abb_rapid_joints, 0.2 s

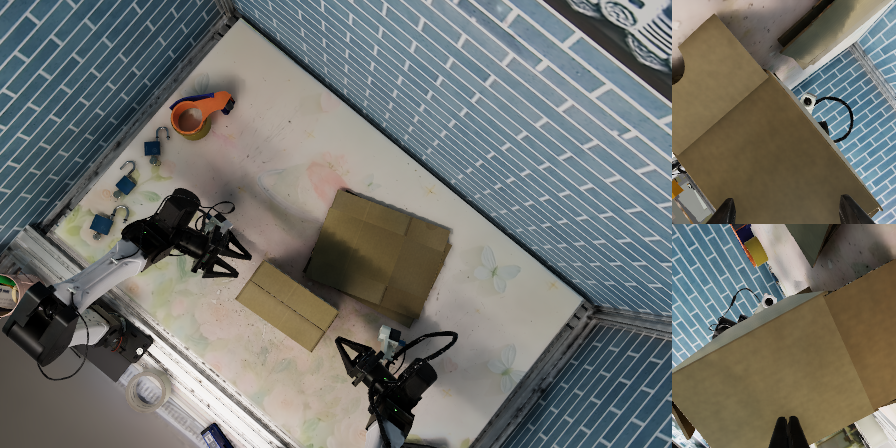R joints 0 103 49 -10 -78 55, 321 -141 113, 9 98 -19, -48 -12 -87, 0. L joints -1 93 46 -12 65 -85, 317 144 123, 19 -91 -37, 81 -6 59, 59. Camera 445 -27 1355, 6 5 -100, 62 -79 0
T_ROB_R: MoveAbsJ [0.4,103.3,49.3,-9.6,-78.2,54.6], vmax, fine, tool0;
T_ROB_R: g_MoveTo 0.0;
T_ROB_L: MoveAbsJ [-1.2,92.6,46.5,-12.2,64.8,-85.2], vmax, fine, tool0;
T_ROB_L: g_MoveTo 58.9;

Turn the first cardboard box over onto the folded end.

T_ROB_R: MoveAbsJ [-0.3,104.2,47.6,-5.5,-80.9,63.0], vmax, fine, tool0;
T_ROB_L: MoveAbsJ [-1.0,93.7,44.1,-7.1,66.4,-92.5], vmax, fine, tool0;
T_ROB_L: g_MoveTo 59.8;
